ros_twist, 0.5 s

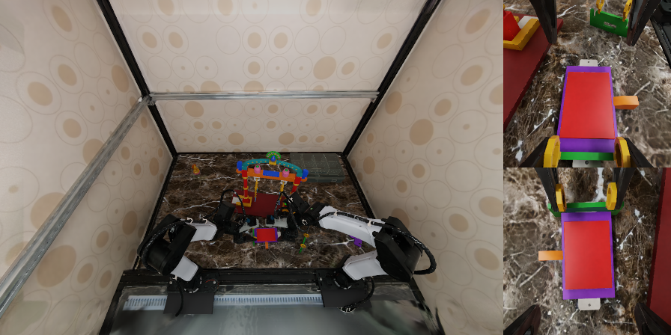R 188 -61 80, 2 50 -87, 100 -3 1, 79. L 190 54 52, 1 -83 -55, -100 -2 0, 57. Camera -126 71 897, 65 -2 -76, -2 -100 0

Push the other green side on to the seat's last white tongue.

right_twist: {linear: {x: -0.079, y: -0.195, z: 0.027}, angular: {x: -0.12, y: 0.01, z: -0.75}}
right_gripper: {position: 0.091}
left_twist: {linear: {x: 0.000, y: 0.000, z: 0.000}, angular: {x: 0.00, y: 0.00, z: 0.00}}
left_gripper: {position: 0.044}
